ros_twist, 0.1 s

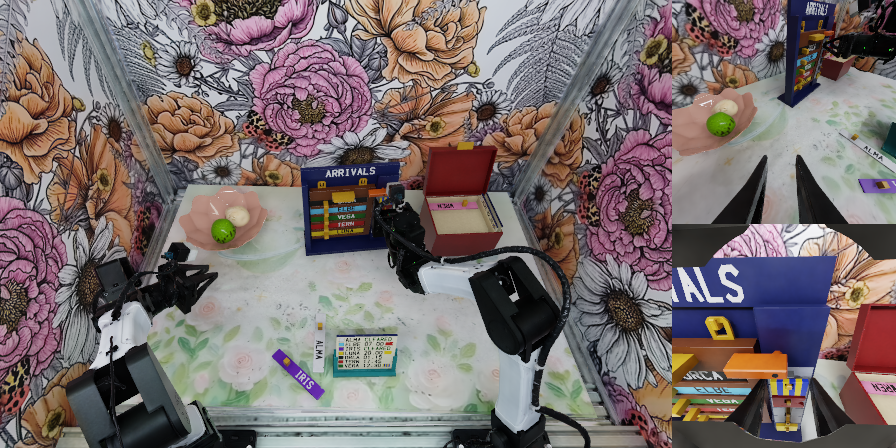R 523 -90 194, 99 12 -9, 12 -99 2, 48. L 316 328 177, 70 -62 -35, -66 -75 0, 26. Camera -140 58 887, 65 -2 -76, -1 -100 2

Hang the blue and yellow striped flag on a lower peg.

right_twist: {linear: {x: 0.000, y: 0.000, z: 0.000}, angular: {x: 0.02, y: 0.04, z: 0.00}}
right_gripper: {position: 0.040}
left_twist: {linear: {x: 0.000, y: 0.000, z: 0.000}, angular: {x: 0.00, y: 0.00, z: 0.00}}
left_gripper: {position: 0.026}
